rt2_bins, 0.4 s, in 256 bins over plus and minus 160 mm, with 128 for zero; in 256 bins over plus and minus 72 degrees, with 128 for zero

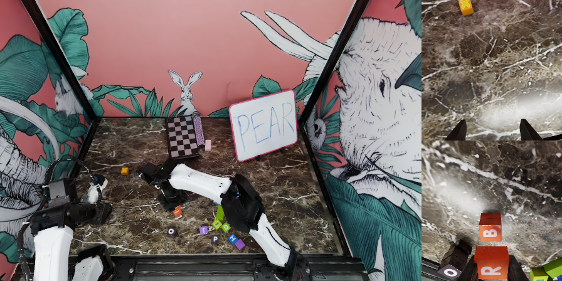R 210 77 79, -1 -1 -100, 59 -81 0, 29. L 170 321 148, 47 -10 -88, -21 -98 -1, 54. Camera -136 -36 910, 63 -2 -78, -1 -100 2

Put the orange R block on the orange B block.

0 128 128 128 128 128 128 205 128 128 128 128 128 128 107
